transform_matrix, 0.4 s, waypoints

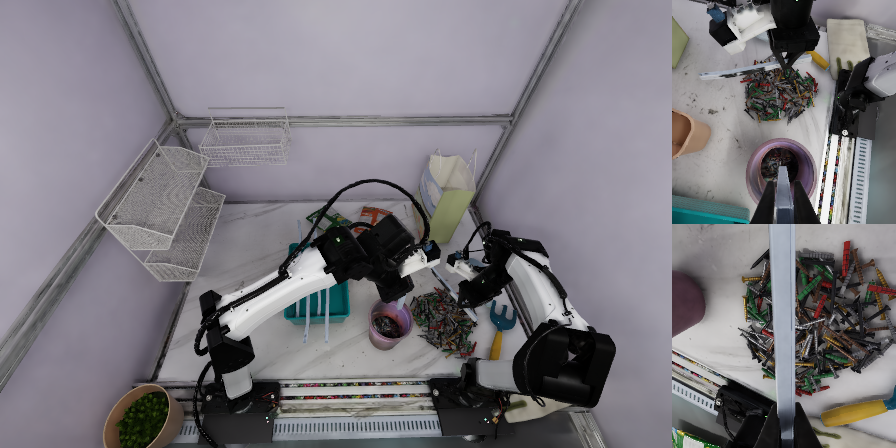R 195 -306 145, -4 24 -97, 39 -89 -23, 9. L 167 -110 308, 9 -61 -78, -98 -21 6, 9. Camera -127 53 877, 65 -1 -76, -2 -100 0
right matrix: 0.920 0.389 -0.038 0.195 0.387 -0.891 0.237 -0.306 0.058 -0.233 -0.971 0.145; gripper: 0.009
left matrix: 0.199 -0.976 0.087 0.167 -0.760 -0.210 -0.614 -0.110 0.618 0.056 -0.784 0.308; gripper: 0.009

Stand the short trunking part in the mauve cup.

right matrix: 0.520 0.854 -0.007 0.170 0.845 -0.513 0.149 -0.349 0.124 -0.083 -0.989 0.092; gripper: 0.008
left matrix: 0.188 -0.978 0.093 0.170 -0.799 -0.208 -0.565 -0.113 0.572 0.032 -0.820 0.294; gripper: 0.007
